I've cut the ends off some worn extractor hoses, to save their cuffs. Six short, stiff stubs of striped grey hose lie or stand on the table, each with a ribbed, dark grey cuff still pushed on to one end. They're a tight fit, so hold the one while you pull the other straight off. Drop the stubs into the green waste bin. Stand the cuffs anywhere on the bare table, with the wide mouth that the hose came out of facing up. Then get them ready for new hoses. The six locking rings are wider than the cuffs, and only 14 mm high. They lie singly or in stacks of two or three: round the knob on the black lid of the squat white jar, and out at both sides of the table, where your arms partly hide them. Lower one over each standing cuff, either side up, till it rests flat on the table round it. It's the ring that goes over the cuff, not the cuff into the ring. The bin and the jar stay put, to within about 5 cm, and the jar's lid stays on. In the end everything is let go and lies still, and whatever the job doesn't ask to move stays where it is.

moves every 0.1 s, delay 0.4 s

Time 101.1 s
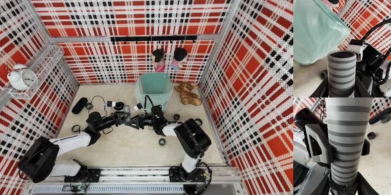C551 R466684347401508494501567575044 L469672359588503548538434435036

R500521485503501499490 L497481515502501503490
R490524489507502497490 L493473522507502505490
R483524497512503495490 L490471524510503508490
R482518503513504495490 L491478520509503509490
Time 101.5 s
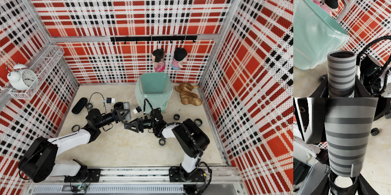C551 R465686343401508491499567574044 L469668362587502549538435435036

R480517508516505495490 L500478518510504511490
R478520510516505494490 L509478517510504512490
R478523509516505492490 L513476519511504513490
R478525509516505491490 L518477519512502513490
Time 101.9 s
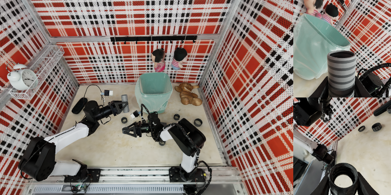C551 R461692338401511491500563578044 L466659371586502551542441431036

R479525508516506491490 L524479518512502513490
R479526509516506491490 L528482519511501512490
R479527508516505491490 L532485519511500512490
R480526509517505491490 L532486521512498512490
